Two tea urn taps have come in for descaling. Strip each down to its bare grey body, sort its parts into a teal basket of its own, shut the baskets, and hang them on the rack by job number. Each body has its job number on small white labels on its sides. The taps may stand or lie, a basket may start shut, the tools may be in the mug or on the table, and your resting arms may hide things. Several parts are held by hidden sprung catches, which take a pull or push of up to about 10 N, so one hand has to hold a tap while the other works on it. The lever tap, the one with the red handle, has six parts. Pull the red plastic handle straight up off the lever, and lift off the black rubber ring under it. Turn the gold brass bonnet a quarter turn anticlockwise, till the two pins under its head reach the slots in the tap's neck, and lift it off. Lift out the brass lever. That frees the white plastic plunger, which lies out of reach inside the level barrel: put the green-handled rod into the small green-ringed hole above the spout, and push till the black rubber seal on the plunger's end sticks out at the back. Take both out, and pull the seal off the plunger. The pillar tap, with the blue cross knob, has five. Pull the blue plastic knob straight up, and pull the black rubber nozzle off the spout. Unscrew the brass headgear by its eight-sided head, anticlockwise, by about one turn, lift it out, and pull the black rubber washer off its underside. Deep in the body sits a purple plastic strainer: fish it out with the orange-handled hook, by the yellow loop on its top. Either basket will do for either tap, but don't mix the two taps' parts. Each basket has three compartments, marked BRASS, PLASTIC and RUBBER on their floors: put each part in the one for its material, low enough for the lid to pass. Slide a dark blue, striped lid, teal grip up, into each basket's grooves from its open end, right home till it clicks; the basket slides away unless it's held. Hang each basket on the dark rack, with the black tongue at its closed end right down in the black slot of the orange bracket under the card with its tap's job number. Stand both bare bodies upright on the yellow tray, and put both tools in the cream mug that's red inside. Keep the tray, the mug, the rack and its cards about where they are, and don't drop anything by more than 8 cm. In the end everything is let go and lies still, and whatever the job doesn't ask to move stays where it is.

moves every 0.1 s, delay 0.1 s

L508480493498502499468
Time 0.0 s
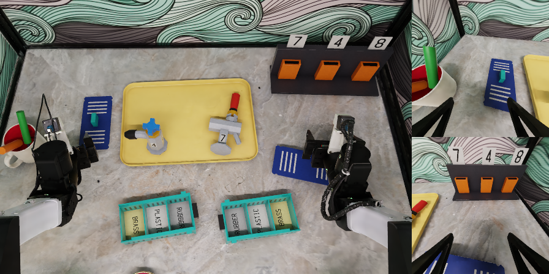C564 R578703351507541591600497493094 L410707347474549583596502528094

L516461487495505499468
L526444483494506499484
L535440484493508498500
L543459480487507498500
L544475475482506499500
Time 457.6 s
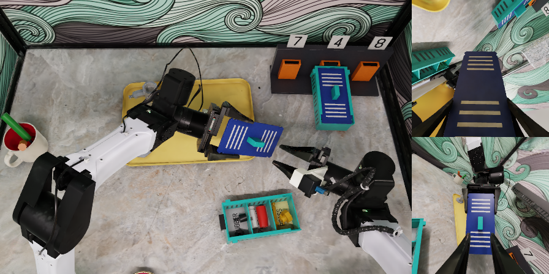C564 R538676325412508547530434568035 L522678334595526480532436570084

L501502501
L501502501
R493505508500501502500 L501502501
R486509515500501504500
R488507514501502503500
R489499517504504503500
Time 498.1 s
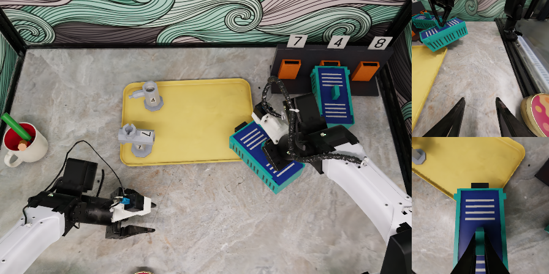C564 R538700339469589534581505559012 L471702295586551500501498400054

R525472553513523501490
R521471549513520501490
R525471550513522501490
R527470551513523500490
R523470548513521500490
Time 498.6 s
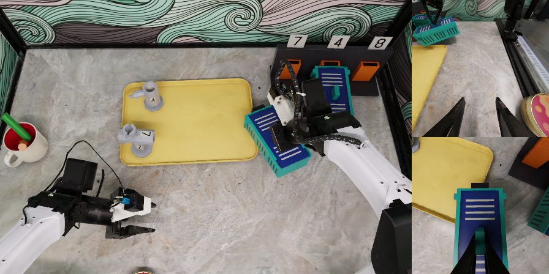C564 R546701351479589540592504540012 L471702295586551500501498400054

R525470548513521499490
R525471545512521499490
R526470545512521499490
R521470536512517499490
R520470530511515499490
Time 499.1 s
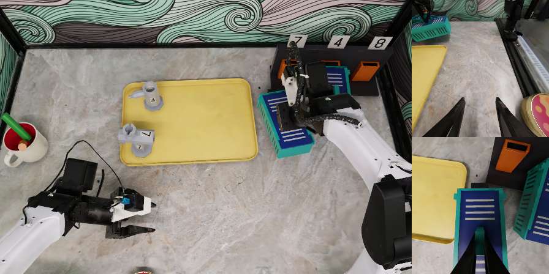C564 R553701363490589545598502520012 L471702296586551500501498400054

R518471528511513499490
R517470529511513499490
R517470529511512499490
R516470526511511499490
R515469525511510498490
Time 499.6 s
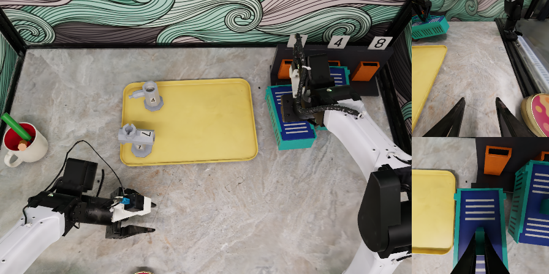C564 R556701367494589545600501509012 L471702296586551500501498400054

R515470524511510498490
R515470525511510498490
R514470524511510498490
R513470521511508498490
R511469519512507498490
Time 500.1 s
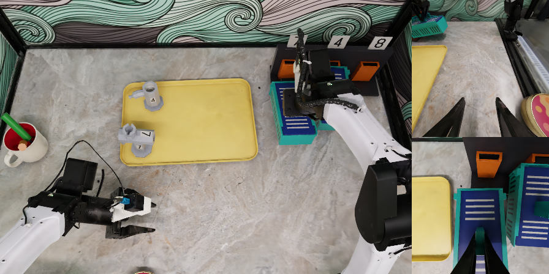C564 R558701371498589545600501503012 L471702296586551500501498400054

R510469517512506498490
R510469517512505498490
R510469517512505498490
R509469517512505498490
R508470517511505499490
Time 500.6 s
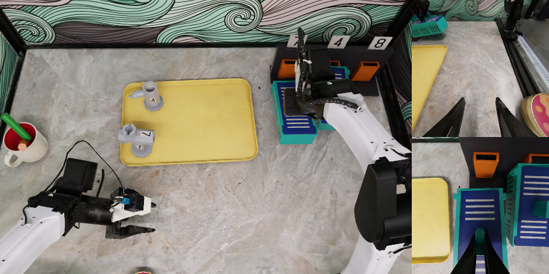C564 R559701371499589545600500501012 L471702296586551500501498400054

R505472515511503499490
R503477511509502500490
R501484505506500500490
R499489501503500501490
R499494500
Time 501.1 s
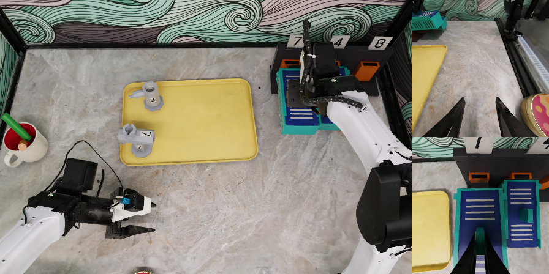C564 R561695375502585553600499498012 L471702296586551500501498400054

hold
hold
hold
R499503506
R499505510
R499507514
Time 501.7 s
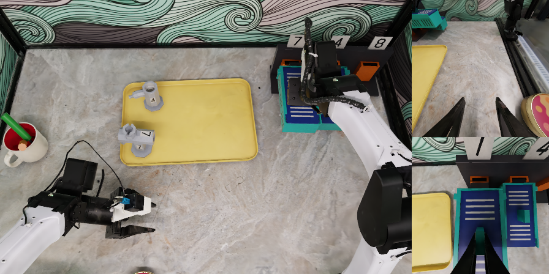C564 R561692376502583555600499497012 L471702296586551500501498400054

R499515509
R499524507495500499490
R499529505493500499490
R499527508494500499490
R499524509495500499490
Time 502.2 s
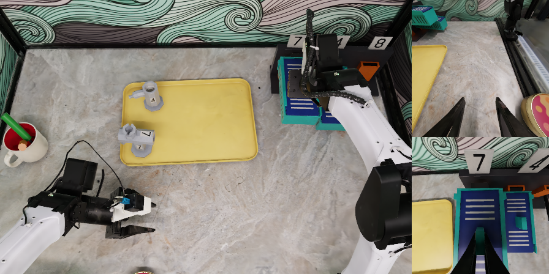C564 R561690380502582558600500497012 L471702296586551500501498400054

R499523507495500499490
R500523505495500499490
R500523503494500499490
R500522501494500499490
R500522500494500499490
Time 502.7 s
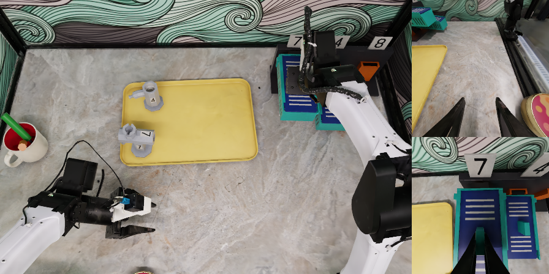C564 R560691383502582558600500497012 L471702296586551500501498400054

R500522498494500499490
R500523498494500499490
R501521497494500499490
R501514497496500499490
R500505498
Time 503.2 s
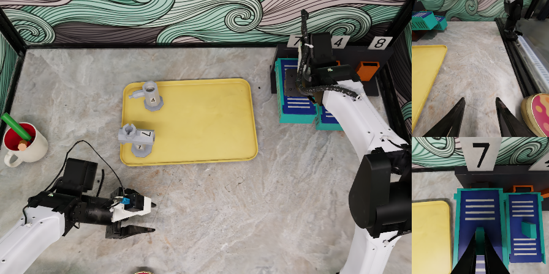C564 R560696383502584554600499497012 L471702296586551500501498400054

hold
R500498500
R500498500
hold
R500498500
R500498500
hold
R500498500
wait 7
R500501501
R500504501
R500505501
R500508501
R500510501
R500509501
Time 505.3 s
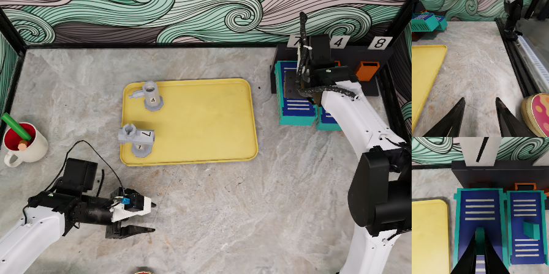C564 R561698383503584554600499497012 L471702296586551500501498400054

R500508501
R500507501
R500507500
R500508500
R500507500
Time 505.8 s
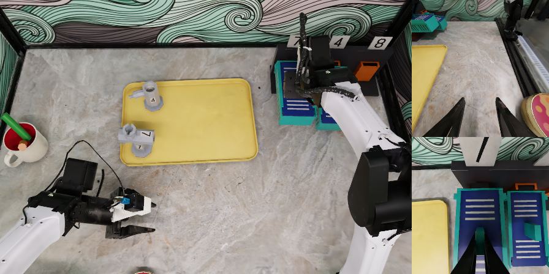C564 R561698383503584555600499497012 L471702296586551500501498400054

R500506500
R500505500
R500505500
R500505500
R500505500
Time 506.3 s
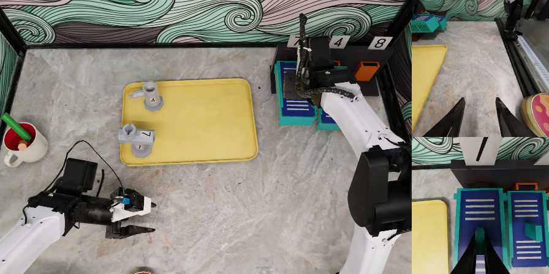C564 R561698383503584555600499497012 L471702296586551500501498400054

R500505500
R500504499
hold
hold
hold
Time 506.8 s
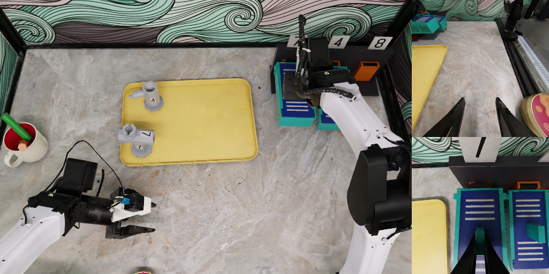C564 R561700383503584554600499497012 L471702296586551500501498400054

R500501501
R500501503
R500504504
R500507504
R500506503
R501507501
R501506501
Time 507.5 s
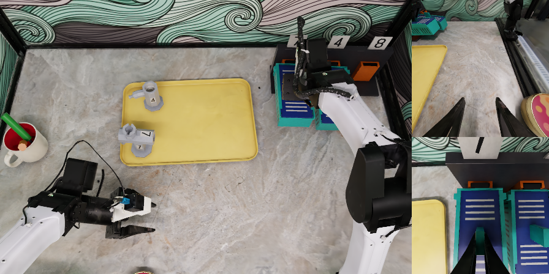C564 R561702384503584554600499497012 L471702296586551500501498400054

R501506501
R501504501
R501503501
R501502501
R501502500
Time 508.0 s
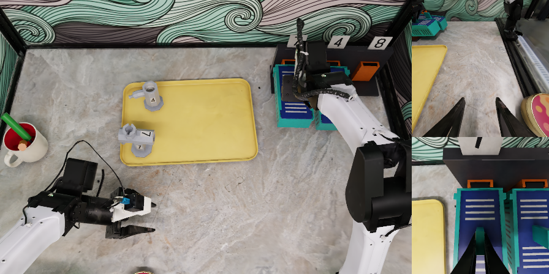C564 R560703384503584554600499497012 L471702296586551500501498400054

hold
hold
hold
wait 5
R500501500499500500524
R500501500499500500524
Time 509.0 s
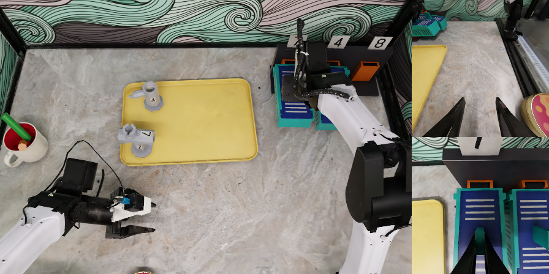C564 R561703384503584554600499497014 L471702296586551500501498400054

R500501499499500500519
R499503497
R498503497
R498503497
R498503497
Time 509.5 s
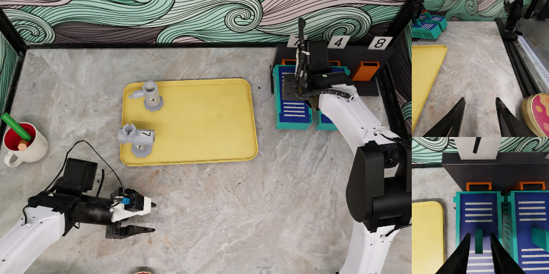C564 R561703385503583555600499496035 L471702296586551500501498400054

R498503497
R498489493
R498475490
R499462487
R499451485
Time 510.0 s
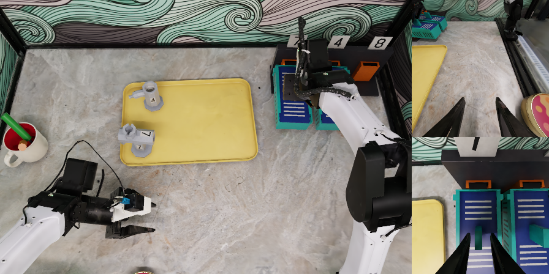C564 R561702384503585553600498496035 L471702296586551500501498400055

R500455486
R500464490503500501500
R499477492
R499486494
R499487495
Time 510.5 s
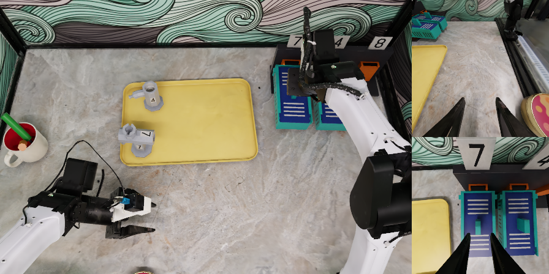C564 R562693382503585552600498496035 L471702296586551500501498400055

R499486496
R499486497
R499488498
R498494499
hold
